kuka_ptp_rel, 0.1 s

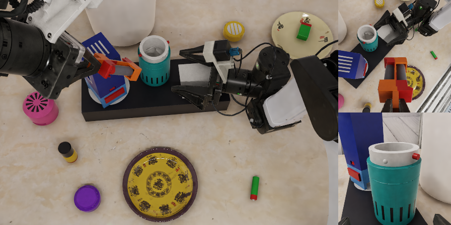R joints 15 135 54 79 -64 -1, 400 -45 87, 21 98 -1, 98 -21 -2, 86. L joints -30 82 99 -72 17 6, 261 95 335, 32 -54 -78, -70 -69 19, 5. Camera 3 -2 745, 41 -2 -91, -1 -100 2

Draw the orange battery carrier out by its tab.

R: PTP_REL {A1 -0.02, A2 -0.06, A3 -0.07, A4 -0.02, A5 0.00, A6 -0.01}
R: GRIP(86.3)
L: GRIP(0.0)
